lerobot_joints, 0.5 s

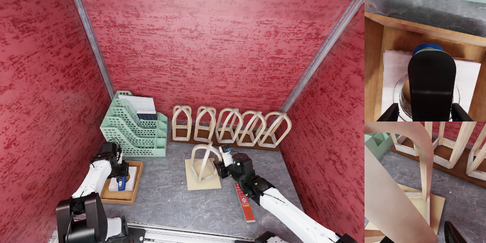R joints 30 69 44 -9 1 1, 329 -125 178, 73 39 -56, 47 -88 0, 43. L joints 19 78 50 -47 2 6, 261 389 77, 26 5 -96, 23 -97 1, 56. Camera -78 53 872, 69 4 -72, 9 -100 3
{"right_j1.pos": 30.0, "right_j2.pos": 69.0, "right_j3.pos": 44.3, "right_j4.pos": -9.5, "right_j5.pos": 1.1, "right_j6.pos": 1.1, "right_grip.pos": 49, "left_j1.pos": 18.8, "left_j2.pos": 77.7, "left_j3.pos": 49.9, "left_j4.pos": -46.7, "left_j5.pos": 2.2, "left_j6.pos": 5.5, "left_grip.pos": 64}

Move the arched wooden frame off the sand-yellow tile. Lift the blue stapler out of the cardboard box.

{"right_j1.pos": 30.0, "right_j2.pos": 69.0, "right_j3.pos": 43.5, "right_j4.pos": -9.0, "right_j5.pos": 1.1, "right_j6.pos": 1.5, "right_grip.pos": 49, "left_j1.pos": 18.3, "left_j2.pos": 78.7, "left_j3.pos": 48.2, "left_j4.pos": -44.3, "left_j5.pos": 1.7, "left_j6.pos": 4.5, "left_grip.pos": 62}
